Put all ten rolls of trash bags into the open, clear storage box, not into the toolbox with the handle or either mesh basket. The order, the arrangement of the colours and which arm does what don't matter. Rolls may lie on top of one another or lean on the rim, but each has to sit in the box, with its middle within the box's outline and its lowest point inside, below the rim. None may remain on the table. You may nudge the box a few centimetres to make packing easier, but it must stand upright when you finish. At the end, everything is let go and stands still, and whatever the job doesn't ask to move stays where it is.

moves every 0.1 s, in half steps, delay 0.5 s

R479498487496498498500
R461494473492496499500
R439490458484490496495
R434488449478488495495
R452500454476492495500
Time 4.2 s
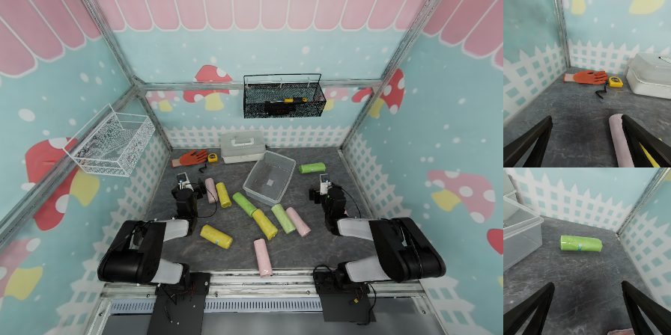C552 R590678363513533593596473497094 L427669363470526592595495532094

R452508453468494493500
R448506453466492493500
R448494457470492494500
R450492454468492493500
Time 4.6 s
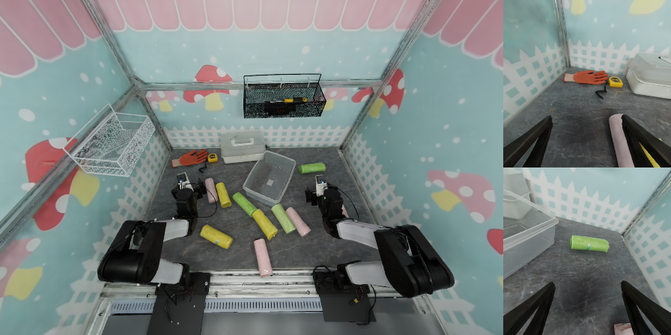C552 R582676360507536593596471503091 L427669363470526592595495532094

R449496449465492490500
R446496448465490490500
R443494444465490490500
R446494441465490490500
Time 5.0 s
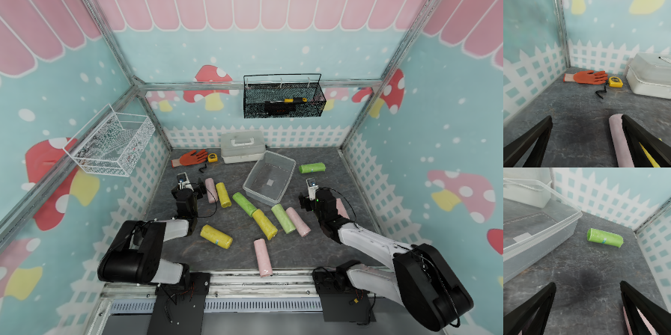C552 R571676352500548588594470516090 L427669363470526592595495532094

R447492444467490491500
R448496442466490488500
R446500441464490488500
R448498442466490488500
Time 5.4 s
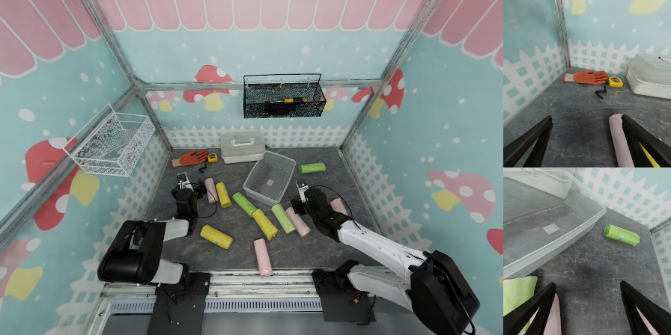C552 R560674345494561579591470529090 L427669363470526592595495532094

R446496441466490488500
R443496438463488489500
R442496440463488489500
R442500440465488490500
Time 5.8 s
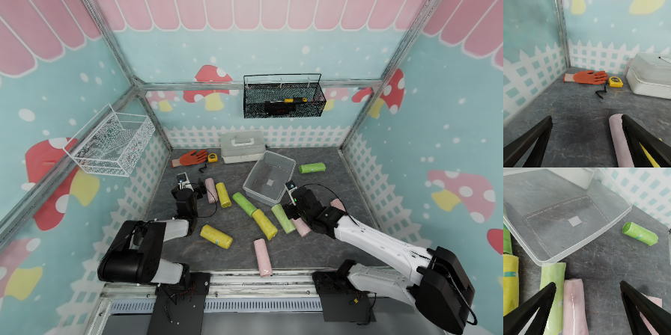C552 R549672337490572569586472542090 L427669363470526592595495532094

R447502440467488491500
R450504443469490492500
R459502451475492492500
R468508463481496494500
